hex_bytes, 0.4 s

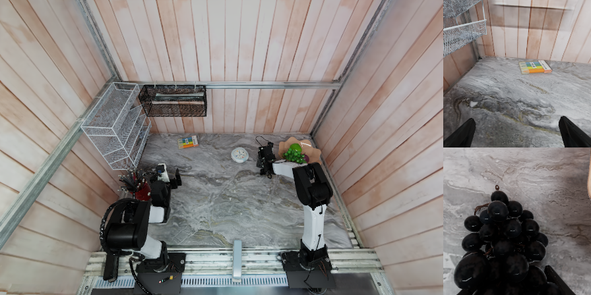R 260 885 626, 17 75 64, 97 -1 -24, 61. L -279 790 495, -10 20 97, 99 -4 11, 94. Camera 909, 0 77 64, 100 1 0

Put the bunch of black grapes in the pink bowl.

9788146357E87C78036AC800800800800800800000
